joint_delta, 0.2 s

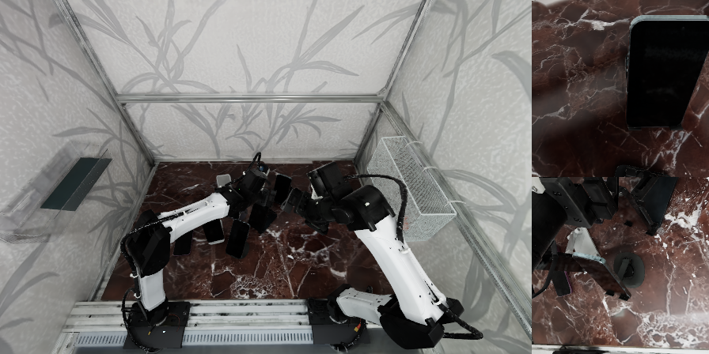R joints 32 69 95 -82 -8 56, 204 -151 333, 39 42 -82, -27 -80 -54, 93. L joints -46 110 88 -21 -15 -14, 403 -51 181, 68 -33 -65, -43 -90 1, 93. Camera -123 -57 890, 64 -1 -76, -1 -100 0

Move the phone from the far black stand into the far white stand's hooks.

R500500500500500500501 L488520477585474511501
